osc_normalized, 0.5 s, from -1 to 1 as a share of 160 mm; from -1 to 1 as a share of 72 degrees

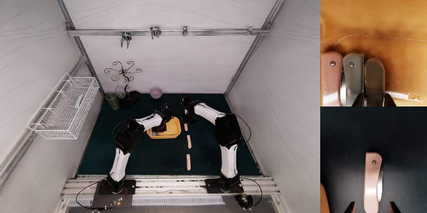R 407 -142 52, 16 0 -99, 0 -100 0, 38. L 361 80 25, 26 14 -96, 11 -99 -11, 25. Camera -124 68 879, 64 -1 -77, -1 -100 0

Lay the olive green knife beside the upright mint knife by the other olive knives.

[-0.002, -0.001, -0.008, 0.000, 0.000, 0.000, 0.22, -0.001, 0.004, -0.004, 0.000, 0.000, 0.000, 0.65]
